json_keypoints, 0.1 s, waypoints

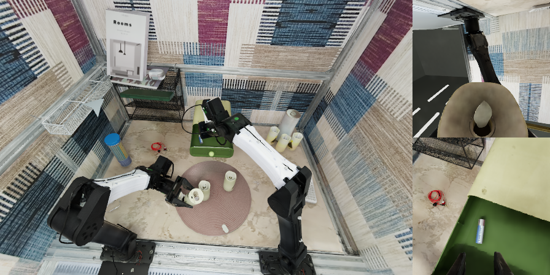R 429 36 275, 63 35 -70, 40 -91 -9, 30. L 162 65 163, -33 -94 -7, 93 -33 13, 52. Camera -99 6 817, 66 3 -75, 7 -100 1
{"right": {"points": [353.6, -5.6, 358.8, 418.8, 58.5, 277.2, 438.5, 13.2, 272.5]}, "left": {"points": [201.5, 178.1, 172.2, 196.1, 53.0, 168.0, 128.8, 76.9, 158.5]}}

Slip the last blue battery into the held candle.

{"right": {"points": [373.5, 9.9, 331.3, 428.9, 71.1, 240.7, 449.5, 25.6, 236.5]}, "left": {"points": [202.4, 178.2, 171.7, 177.6, 59.9, 165.4, 148.3, 70.4, 161.3]}}
